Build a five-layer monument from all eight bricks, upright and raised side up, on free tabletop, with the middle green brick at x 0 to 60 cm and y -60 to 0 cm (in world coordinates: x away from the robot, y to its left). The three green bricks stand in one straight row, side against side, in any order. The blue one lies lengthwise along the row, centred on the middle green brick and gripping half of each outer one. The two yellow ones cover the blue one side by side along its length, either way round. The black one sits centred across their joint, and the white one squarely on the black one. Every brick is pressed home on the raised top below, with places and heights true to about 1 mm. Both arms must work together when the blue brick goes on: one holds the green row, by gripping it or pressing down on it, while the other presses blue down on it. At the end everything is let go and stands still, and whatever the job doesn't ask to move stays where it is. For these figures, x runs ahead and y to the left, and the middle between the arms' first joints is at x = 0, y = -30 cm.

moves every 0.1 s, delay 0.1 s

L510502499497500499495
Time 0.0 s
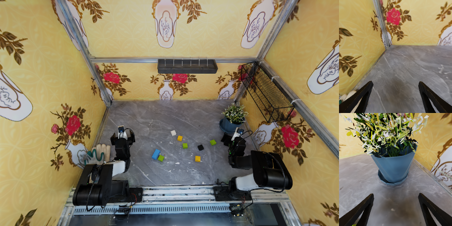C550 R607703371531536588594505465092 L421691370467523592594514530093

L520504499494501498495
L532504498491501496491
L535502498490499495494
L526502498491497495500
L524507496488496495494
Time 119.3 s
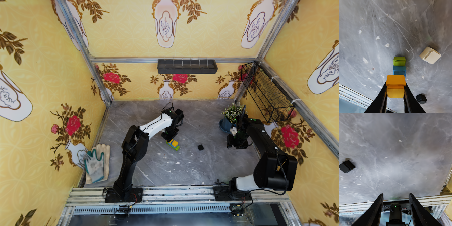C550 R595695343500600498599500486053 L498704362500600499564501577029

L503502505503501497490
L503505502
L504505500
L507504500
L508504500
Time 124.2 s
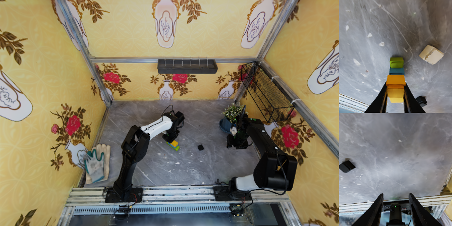C550 R595695343500600498599500486053 L502709362503600501564497576029

L503500504
L503500504
L503500504
L503500504
L503500504
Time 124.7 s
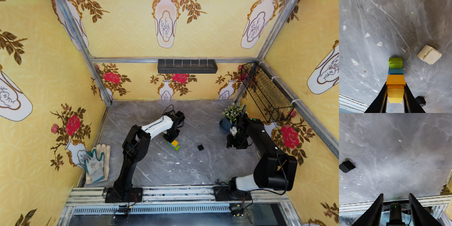C550 R595695343500600498599500486053 L502709363503600501564497576029

L503500503
L502500503
L502500502
L502500503
L501503501
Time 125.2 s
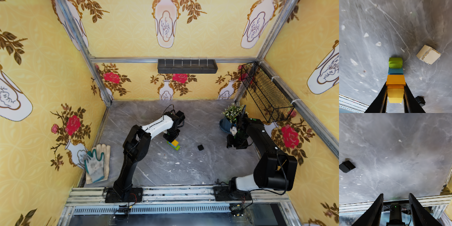C550 R595695343500600498599500486053 L503709363503600501564497576029

L500505500499500501490
L499508499
L498511499
L498511499
L498513499498500502490
L498515497497500503490
L498515497497500503490
L498514498497500503490
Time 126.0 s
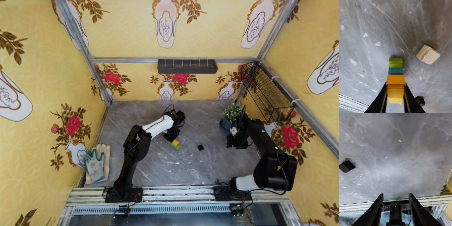C550 R595695343500600498599500486053 L503709363502600501564498576029

L497514498497500503490
L497514498497500503490
L497514497498500502490
L497514497498500502490
L497514497498500502490
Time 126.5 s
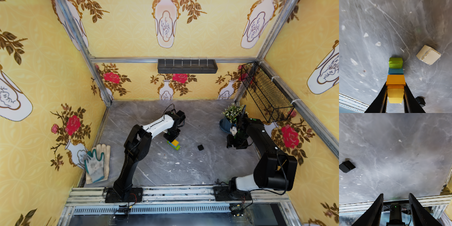C550 R595695343500600498599500486053 L503709364502600500564499576029

L497514497498500502490
L497514497498500502490
L497514497498500502490
L497514498
L497514497498500502490
L497514497498500502490
L497514497498500502490
L497514497498500502490
L497514497498500502490
L497514497498500502490
L497514497
L497514497498500502490
L499510500
L501506502
L501508502
L500512501
L499513499
L499514500500500500490
L499517499
L498516498
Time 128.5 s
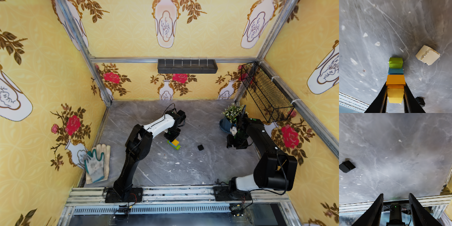C550 R595695343500600498599500486053 L503709364501600499564500576029

L499516498
L499515499
L499512499500500500490
L498512498
L498513498
L498512498
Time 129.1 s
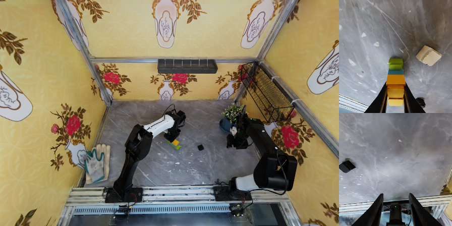C550 R595695343500600498599500486053 L504710364501600500564499576029

L498512498
L498513498
L499512498
L499512498
L498512498
L498513498
L498512498
L498512498
L498512498
L499512498
L499512498
L499512498
R492503502500498500500 L499504499
R484506504500496500500 L500496500500500500490
R472510507500492500500 L501496500
R463513509500490500500 L501496501
R459516511499490500500 L500496500
R459517512499490500500 L500496500
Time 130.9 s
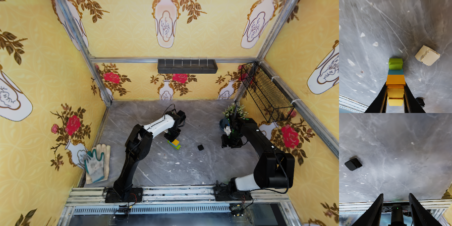C550 R586697345501600499600499497053 L504710364502600500564499576029

R463515512500492500500 L500496500
R463514513501492500500 L500496500500500500540
R461513515502491500500 L499496499500500500540
R462512516502491501500 L499497499500500500532
R460512518503490501500 L499494499
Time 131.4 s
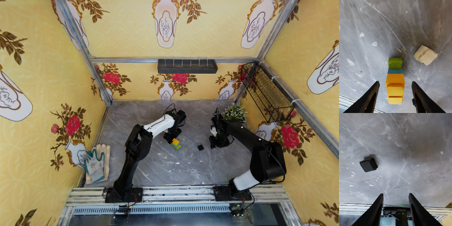C550 R571703347502600496599499513053 L504709365502600500564498576067

R460512519503489501500 L500490500
R467509516503492501500 L501489500
R470511515502491501500 L501484501
R472513513502491501500 L501481501
R476516511502491501500 L500474501
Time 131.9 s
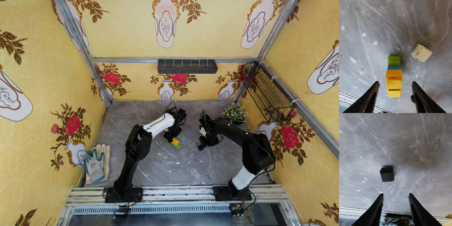C550 R558708351502600497596499527053 L505705365503600501564498576067

R482519509502492501500 L500473499
R490512508502495501500 L491474494497503502500
R495508505501497501500 L484476491497506503500
R496506502 L470482488496512503500
R497505500 L460483487498517502500
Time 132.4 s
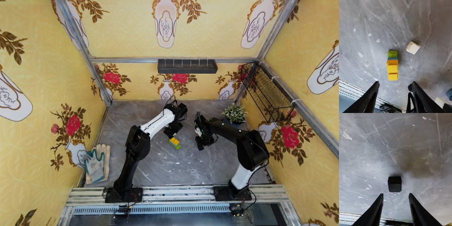C550 R554712354502600499594499533053 L504695365502600500568499574067

R498505500 L460482490500516500500
R498506500 L459482490501518499500
R498505499 L460486490502520499500
R498503499 L460491490501520499500
R499502499 L460492492502521499500
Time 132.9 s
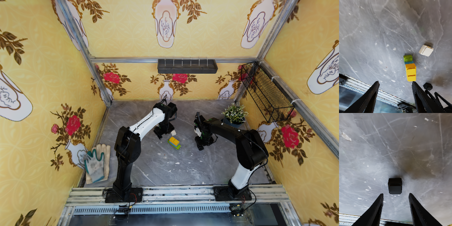C550 R553713354502600499594499534053 L489691361500600496579502561067

L460492494504521498500
L461494494504521498500
L459494494504521498500
L459495495504522498500
L460497495504522499500
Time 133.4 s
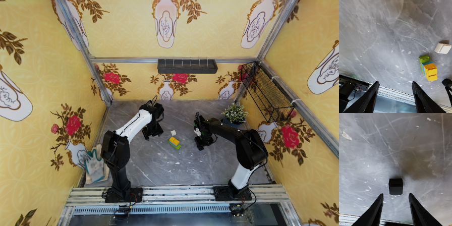C550 R553713354502600498594499534053 L472690357500600495590502544067

L459499494504523499500
L459500494504524499500
L461500495504522499500
L465501496505522499500
L470502497505521500500
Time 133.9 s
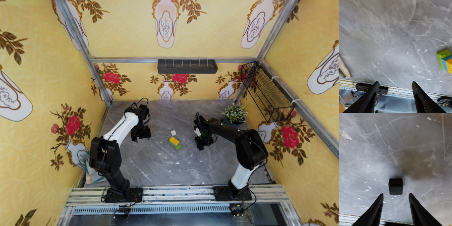C550 R553713354502600498594499534053 L454691353501600494598500521067

L474503497504519500500
L478502499505517500500
L484501500505513500500
L487502501505511501500
L489503502505510501500
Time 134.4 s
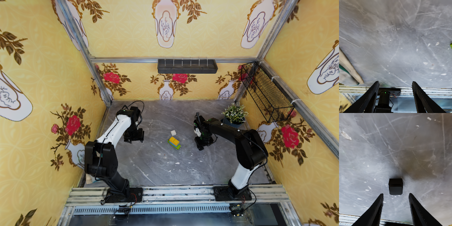C550 R553713354502600498594499534053 L447692352502600495600498505067

L489505501504509501500
L488505501504508501500
L489504502505507501500
L489503502505507501500
L490502502505506501500
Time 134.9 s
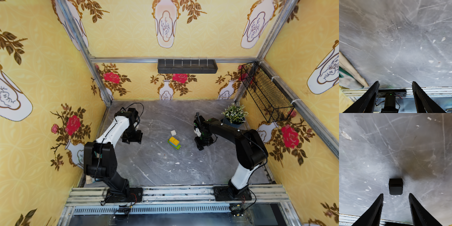C550 R553713354502600498594499534053 L444695351502600494600498497067

L493500503505505501500
L495499503505503501500
L496499503505502501500
L496499502504502501500
L496499502504501501500
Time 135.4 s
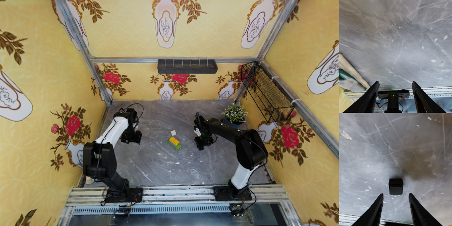C550 R553713354502600498594499534053 L443695351502600495600498494067

L497498502503501501500
L498499502
hold
hold
hold
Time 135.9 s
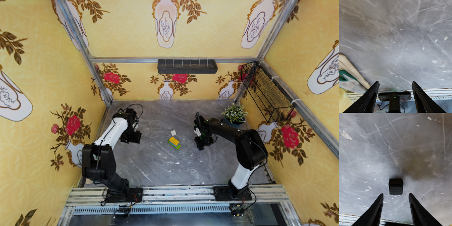C550 R553713354502600498594499534053 L442695352501600498600499492067

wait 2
R500505500501500501500
R500511501
R499515502502499501500
R497515505502498502500
R496513506503499502500
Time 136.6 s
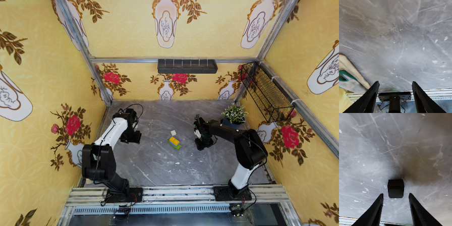C550 R554717353502600497594499535053 L442695352501600498600499492067

R496510507503499502500
R496506506503499502500
R497502506503499501500
R498501505502499501494
R498500504502499501494
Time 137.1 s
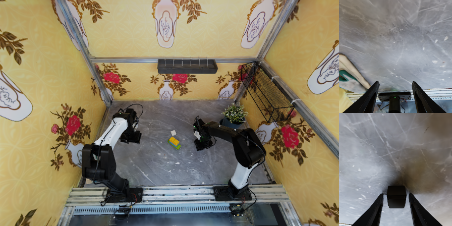C550 R553720353501600498594500535052 L442695352501600498600499492067

R499500504501499501491
R498500503501499501494
R499500503501499501491
R498500502501500500494
R499500501501500500460
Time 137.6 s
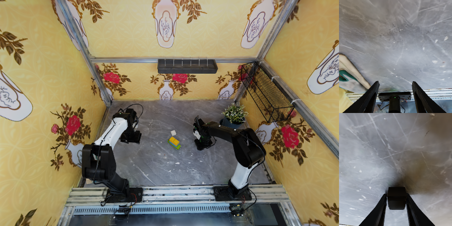C550 R553720354500600499593500536038 L442695352501600498600499492067

R499500501500500500463
R498491501500500500470
R496482501500498500470
R481473504500493500470
R467465508501488500490
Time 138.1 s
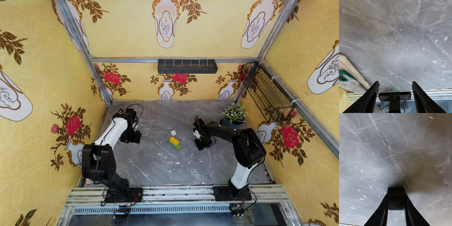C550 R552718355500600499593500537030 L442695352501600498600499492067

R457467507501485500490
R458474503499485499490
R464480499497486497490
R478487497497491497490
R477486498498491498490
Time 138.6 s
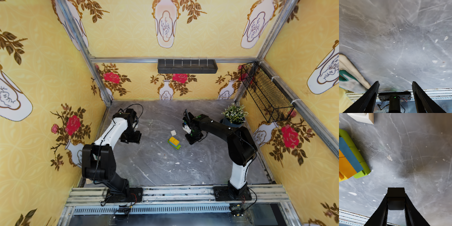C550 R535709360498600503585500553030 L442695352501600498600499492067

R473485499498490498490
R463483503499487498490
R472487501499490499490
R475489497499490498490
R478490496498490497490
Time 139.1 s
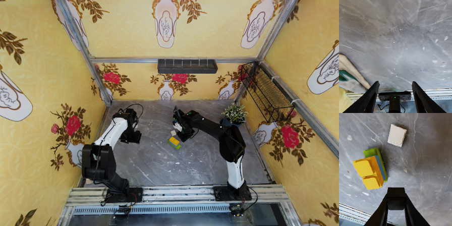C550 R522704362498600503577500563030 L442695351501600498600499492067

R473489499499490498490
R479492498499491498490
R485494495499492498490
R489496496499493498490
R487497497499493498490
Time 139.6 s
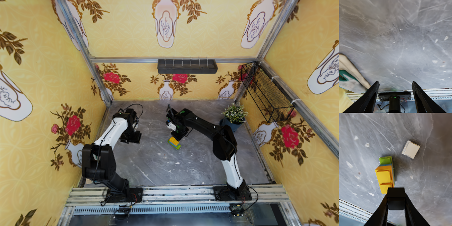C550 R513703363498600502570500572030 L442695351501600498600499492067

R487497497499494499490
R489497496499494499490
R494496496500496499490
R494498495
R493500495
